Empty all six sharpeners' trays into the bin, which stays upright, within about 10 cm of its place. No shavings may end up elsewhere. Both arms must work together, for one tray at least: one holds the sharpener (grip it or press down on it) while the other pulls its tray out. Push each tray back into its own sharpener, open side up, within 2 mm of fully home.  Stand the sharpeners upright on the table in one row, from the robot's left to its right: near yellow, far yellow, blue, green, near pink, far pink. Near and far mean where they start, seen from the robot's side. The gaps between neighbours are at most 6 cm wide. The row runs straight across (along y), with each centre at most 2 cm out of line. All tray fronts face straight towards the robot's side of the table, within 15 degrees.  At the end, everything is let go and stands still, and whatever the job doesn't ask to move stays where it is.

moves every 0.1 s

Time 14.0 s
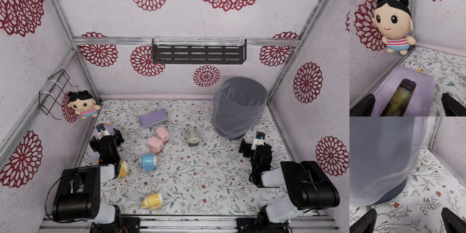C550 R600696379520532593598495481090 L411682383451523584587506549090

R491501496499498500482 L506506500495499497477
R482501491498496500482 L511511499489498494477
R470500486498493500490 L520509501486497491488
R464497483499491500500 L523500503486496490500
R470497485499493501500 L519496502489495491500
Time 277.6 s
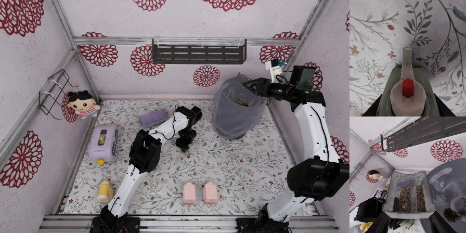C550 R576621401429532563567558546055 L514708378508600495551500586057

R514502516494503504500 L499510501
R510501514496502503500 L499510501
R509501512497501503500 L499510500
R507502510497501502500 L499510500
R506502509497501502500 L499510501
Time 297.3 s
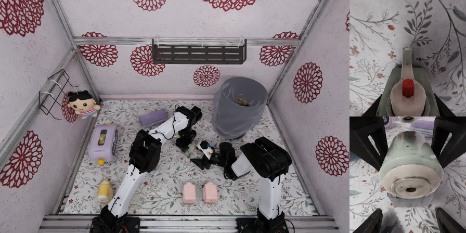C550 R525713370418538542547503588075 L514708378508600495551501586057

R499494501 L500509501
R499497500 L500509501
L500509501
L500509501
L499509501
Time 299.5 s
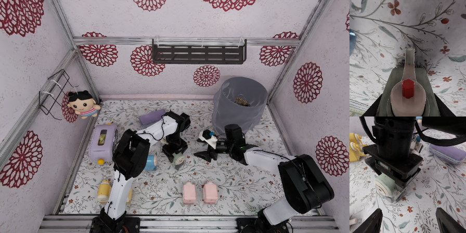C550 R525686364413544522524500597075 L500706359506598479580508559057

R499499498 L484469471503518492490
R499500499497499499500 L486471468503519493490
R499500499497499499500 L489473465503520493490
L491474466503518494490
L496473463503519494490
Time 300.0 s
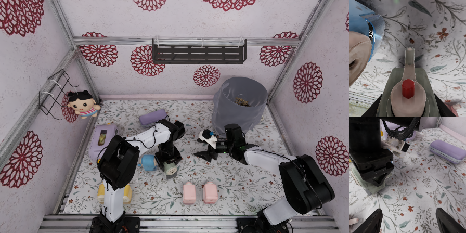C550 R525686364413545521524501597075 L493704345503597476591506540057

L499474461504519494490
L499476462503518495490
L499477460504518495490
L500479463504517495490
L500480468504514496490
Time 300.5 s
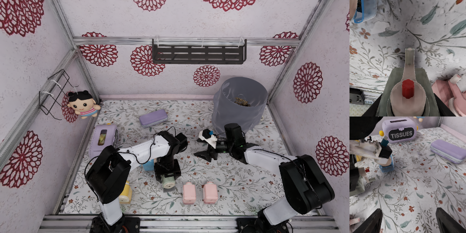C550 R525686364413545520524502597075 L492703329500597476598505517057

L501482474505513496490
L501485480506511496490
L500487483506509496490
L500489488508507496490
L501490492508506496490
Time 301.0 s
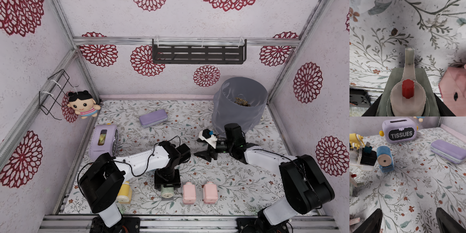C550 R525686364413545520523502597075 L492704320497598480600504504057

L502490495508505496490
L503489497508504496490
L502489499507503496490
L501489498507502496490
L501490498506502497490
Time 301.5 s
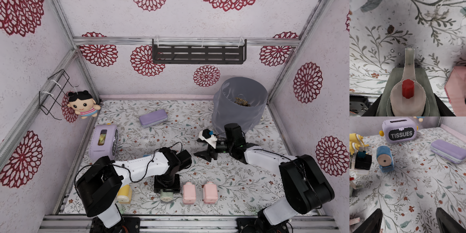C550 R525686364413545520523502597075 L492707318495599486600505498057

L501489499505501497490
L502486500505500496490
L502484502504499496490
L502483501503499496490
L502483501503499496490
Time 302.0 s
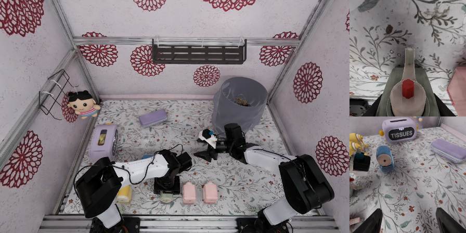C550 R525686364413545520524502597075 L492708318495599488600504496057

L502483501503499496490
L501485500502499497490
L500489500
L500494500
L501496500
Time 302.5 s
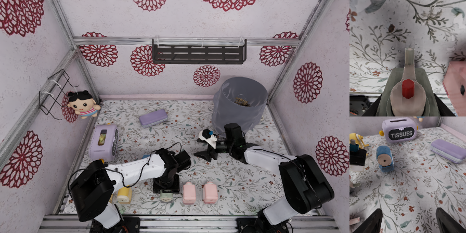C550 R525686364413545520523502597075 L492704318498599490600502497057

L502498501
hold
hold
hold
hold
R494504503502500502500 L501503500
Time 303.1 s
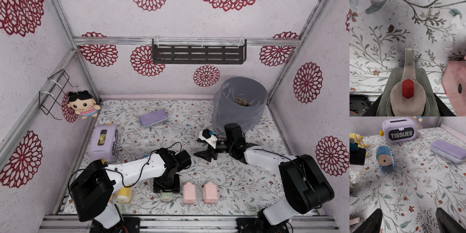C550 R525686364413545520523502597075 L492703318498599490600502497057

R489508507504501503500 L502506501
R481518509504501505500 L501508501
R476526508503502505500 L501510500
R474534507501502505500 L501511500
R475534508501503505500 L499513499
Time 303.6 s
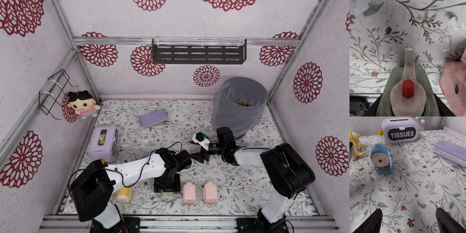C550 R517696367410540519521501598075 L493704318500600491600500497057

R481525508502504504500 L498513498
R483522507502504504500 L497514497
R484521506502504503500 L497514497
R487521505500504502500 L497513497499500502519
R489518504499503501500 L497512497499500502519
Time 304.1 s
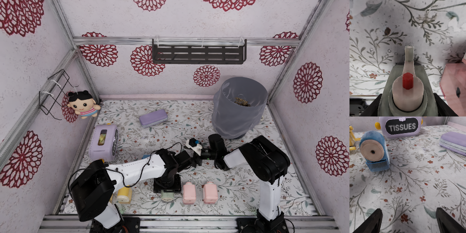C550 R510708367410538518521502598075 L493705318500600491600500497067

R494505506501503501500 L495502496498500503513
R497499506501503501500 L492493495497500504500
R499499504501503500500 L492483495498500504500
R500500503500503500500 L495475497498500502500
R500501502499503500500 L495472498499498501500
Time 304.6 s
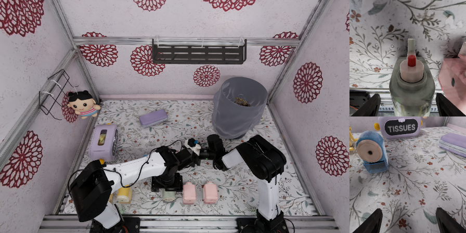C550 R508708368409537519521501598075 L493699318499600490600501497074

R500502502499503500500 L493472499499496502500
R500502501 L490475502499491502514
R501503500 L488479506498487502514
R501503499 L485484511499481502507
R501503499 L484488515499477501500
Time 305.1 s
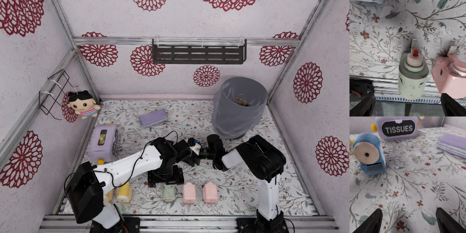C550 R508708369409536522524501597075 L491690321500600491599501510088

R501503498 L483491516499474501500
R501503498 L483492518499473500500
R501502498 L484493518499472500500
R501502498 L485493518499472500500
R501502498 L486494518499472500500
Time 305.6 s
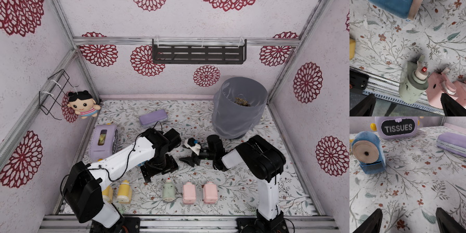C550 R508708369410537522524502597075 L485687330502600491590502543088

L486496518499472500500
L485498518499472500500
L485500518499472500500
L485501519498472500500
L486502520498472500500
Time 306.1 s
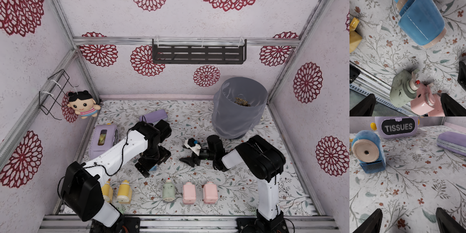C550 R509709369410537522524502597075 L478684338506600494570500571088

L486504520498472500500
L487507520498472500500
L487508521498472500500
L488507523499472499500
L488507524499472499500
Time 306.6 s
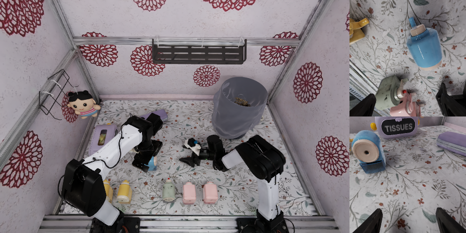C550 R509709369410537522524502597075 L471684345507600495542501591088

L488508523499473499500
L492508518499480499500
L493508516499483499500
L494507515500484499500
L494507515500485499500
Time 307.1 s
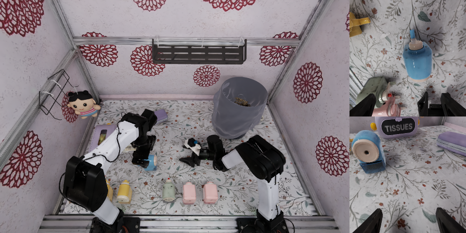C550 R509709369410537522524502597075 L467685350509600497518501598088

L496507512499489500500
L496508511499490500500
L495508511499490500500
L494508511499490500500
L494508511499491500500
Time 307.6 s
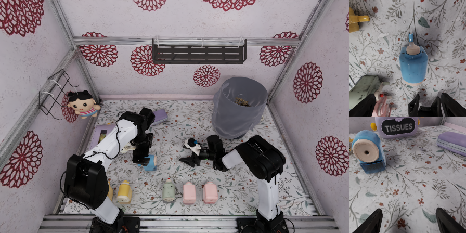C550 R509709369410537521524502597075 L465686353509600498507501600088

L494508511499491500500
L495507509499494500500
L496507507499496500500
L498506506
L498507505
L498507505
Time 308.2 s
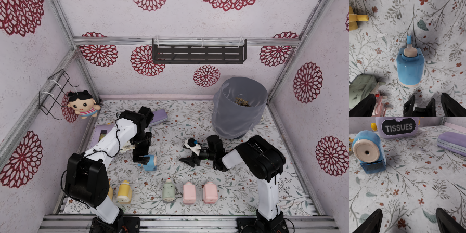C550 R509709368410537521524502597075 L464686354509600498502501600088

L498507504
L498506504
L499504502
L500502500
hold
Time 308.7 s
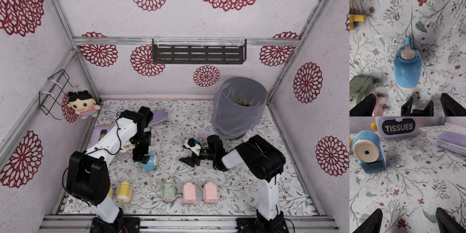C550 R509709368410537521524502597075 L464687356509600498501502600088

hold
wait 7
L501510501501501500500
L502518503502502499500
L503526504502502499500
L504529506503502499500
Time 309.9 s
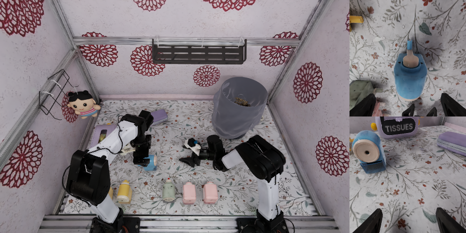C550 R509709368410537521524502597075 L463694355509600497501503600088

L504529507504502499500
L504527507503502499500
L504521507503502499500
L504517507503502499500
L503514505503502499500
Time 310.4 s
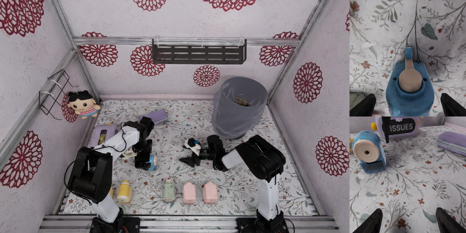C550 R509709368410537521524502597075 L463703355509600498501502600088

L502512504
L502510504
L502509503501502500500
L501509501
L501510500499501500500
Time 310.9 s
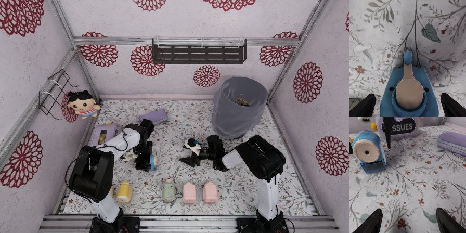C550 R509709368410537521524502597075 L463707355509600498501502600088

L500508500
L501505501
L502503500
L502501500
L502501500
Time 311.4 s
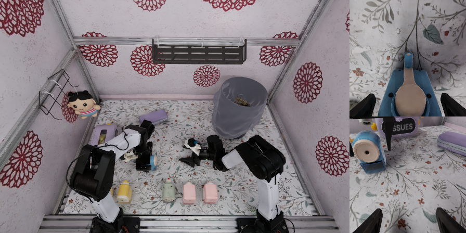C550 R509709368410537521524502597075 L463708355509600498501502600088

L501501500500502500491
L501501500500501500491
L500501500500501500482
L500500500500501500482
L500500500500501500482
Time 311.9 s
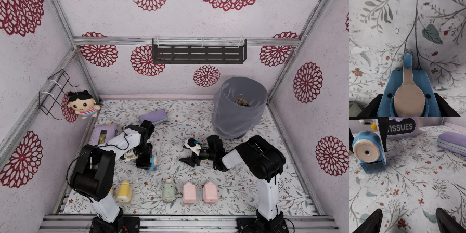C550 R509709368410537521524502597075 L463708355509600498501502600062

L500500500500501500482
L500500500500500500482
L500500499500500500482
L500500499500500500491
L500500499500500500491
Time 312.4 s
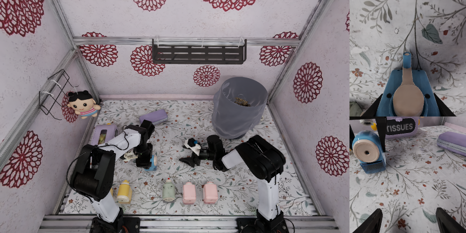C550 R509709368410537521524502597075 L463708355509600498502502600057

L500500499500500500491
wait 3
L499492497499500501490
L499484495498500501490
L500474497498502501490
L501465499499503500490
L513467515502506499490
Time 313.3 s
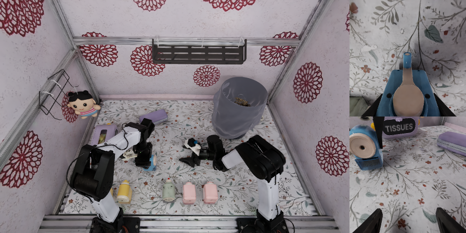C550 R509709368410537521524502597075 L463704355508600495503505600057

L523474525502509499490
L523483523501509500490
L525491524500510500490
L525493523499510500490
L526491526500510500490
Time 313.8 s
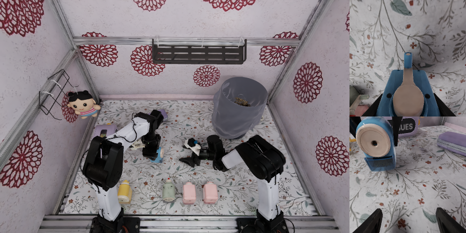C550 R509709368410537521524502597075 L473701365508600495515504599057

L529492530501510499490
L528494528501510499490
L524499524501509499490
L519504519502507499490
R494503503 L511508511501505500490
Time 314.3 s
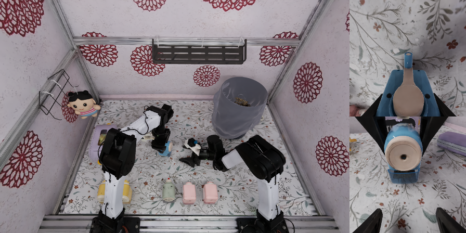C550 R509709368410537521524502597075 L483704374508600494525503597057

R488507505500501500500 L508510509501504499490
R480510507 L506506509502503499490
R476508509 L505502508503502499490
R480502510502502501500 L505499506503501499490
R484497511502503501500 L504498505
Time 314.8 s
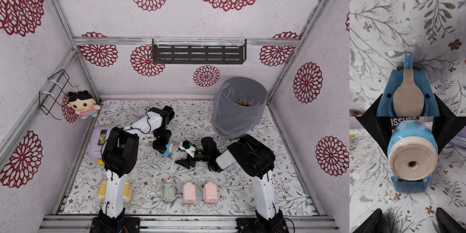C550 R503714368410538519522503598075 L484707375508600494528503596057

R485495511502502501500 L503498504
R488495510502502501500 L502498503
R492497507 L503500503
R496498505 L503503503
R497498505 L502506503
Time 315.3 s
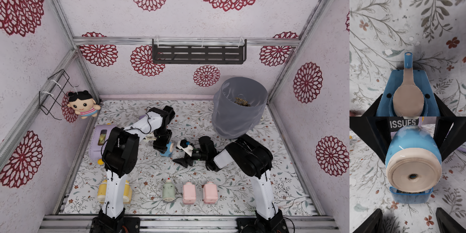C550 R500714370409538520522502598075 L484707376508600495528502596057

R497498505 L501509503
R497498505 L500508502
R497497505 L500508501
R498497504 L500508501
R499499502 L500511501
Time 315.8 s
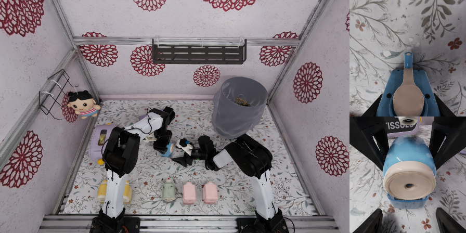C550 R499713371410537521524501597075 L484708376508600495528502596057

L500510501
L500510501
L500510501
L499510500
L499510500
L499510500
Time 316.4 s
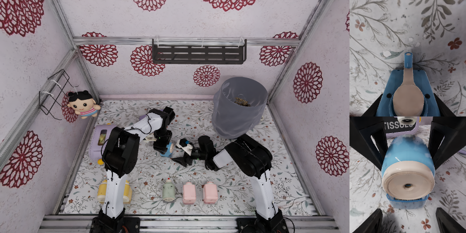C550 R499713371410537522524501597075 L484708376508600496528502596057

L500510501
L499510501
L500510501
L500510501
L500510501
L500510501
L499510500
L499510499
R496499500500500500491 L499510499
R493499501500500500491 L499510499
R491499502500500500490 L499510499
R491500502499500499495 L499510499
R493502502 L499510500500500500490
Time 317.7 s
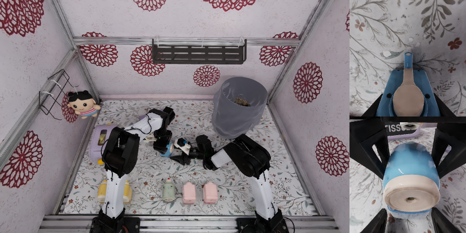C550 R496712371409536521522500597062 L484708376509600496528501596057

R493503502 L499510500
R496505501 L500510500
R499505501 L500510500
R501505501 L500511500
R502503501 L500511500
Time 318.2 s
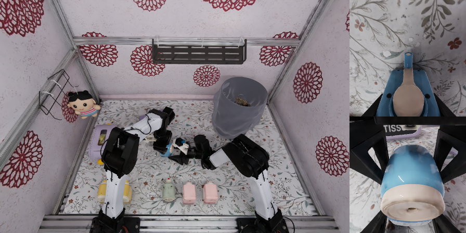C550 R494712372409537520522500598062 L484708376509600497528501596057

R502503501 L500511500
R502503501 L500511500
R501502501 L500511500
L499511500
L500511500
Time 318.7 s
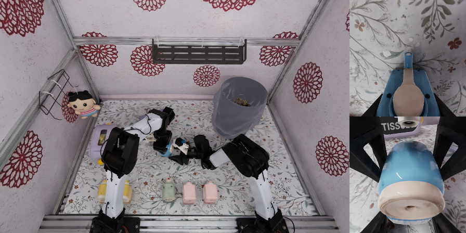C550 R494713372410538521523502597062 L484708376509600497528501596057

L500510500
L500511500
L500511500
L500511500
L500510500
R500499500501500501495 L500511500
R500499500501500501495 L500511500
R500500500501500501495 L500511500
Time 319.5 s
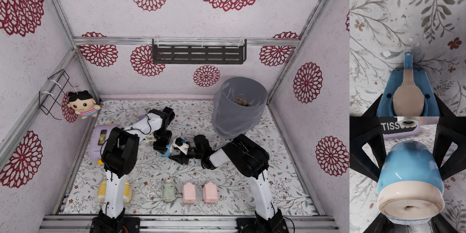C550 R494713372410538521523502597057 L484708376509600497528501596057

R500500500501500501495 L500511500
R500500500500500500495 L499511500
R501500500500500500495 L500511500
R501500500500500500495 L500511500
R500500500500500500495 L500511500
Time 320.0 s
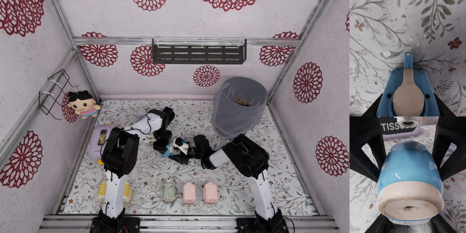C550 R494713372410538521523502597055 L484708376509600497528501596057

R500500499500500500508 L500511500
L500510500
L500510500
L500511500
L500510500
L500511500
L500510500
L500510500
L500511500
L500511500
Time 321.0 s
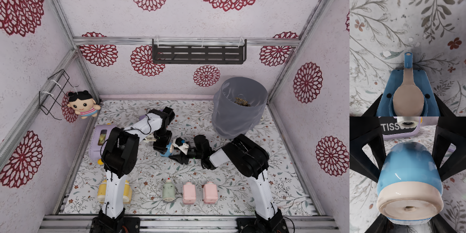C550 R494713372410538521523501597055 L484708376509600497528501596057

L500511500
L500510500
L500510500
R508498496 L500510500
R515496491501499501500 L500510500
R522496488 L500511500
R526496486500497500500 L500511500
R527495486499496500500 L500511500
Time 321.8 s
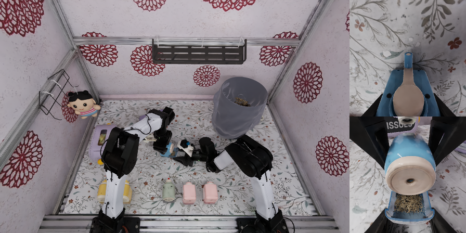C550 R501713370410537523526501597055 L484708376509600497528501596057

R528495486500495500500 L500510500
R527495487500496500500 L499510500
R525495488500496500500 L499510500
R520495490501496500500 L500510500
R517495491501497500500 L500511500
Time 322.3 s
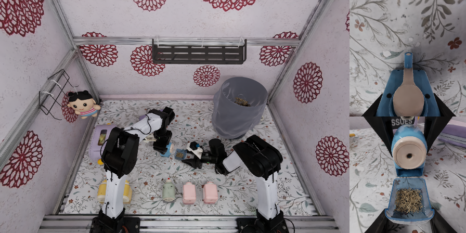C550 R512713367410538522525502597055 L484708376509600497528501596057

R509496494501497500500 L500510500
R504497497 L499511500
R501496499500497500500 L500511500
R501496498499498500500 L499511500
R504484498496500501500 L500511500
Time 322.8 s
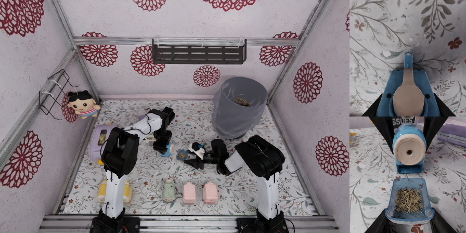C550 R514713366410538522525502597055 L484708376509600497528501596057

R507473498493503501500 L500510500
R512454499490506503500 L499510500
R516441500489508504500 L500511500
R521436504487510504500 L499511500
R525439506484511504500 L499510500
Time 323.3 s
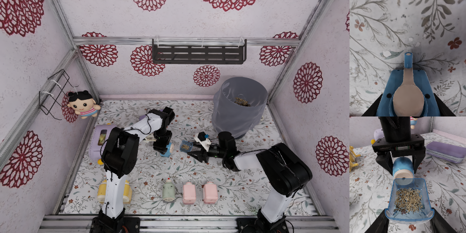C550 R519692368410534529534510594055 L484708376509600497528501596057

R528443510483511504500 L499511500
R528441515483511505500 L500510500
R528439515483510505500 L500510500
R528437513484510506500 L499511500
R527437511484509506500 L499511500
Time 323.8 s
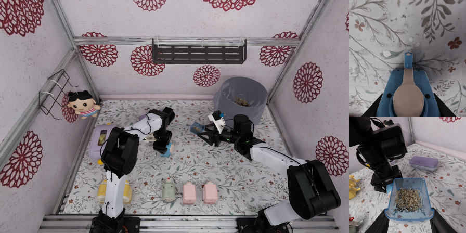C550 R531667377414532540549525584055 L484708376509600497528501596057

R528437510484509506500 L500510500
R528437511484509506500 L500510500
R529437510484509507500 L500510500
R533439510485509507500 L500511500
R536442511485509508500 L500510500
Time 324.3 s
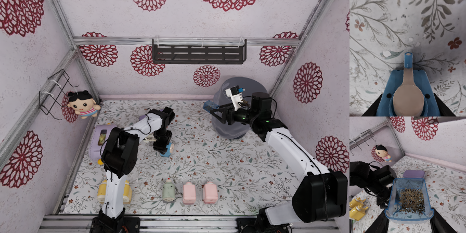C550 R544641387419530551559538571055 L484708376509600497528501596057

R541450515485509508500 L499511500
R544460520483509508500 L500510500
R541476518483508507500 L500510500
R536484514485506507500 L500510500
R531488510487504506500 L500510500
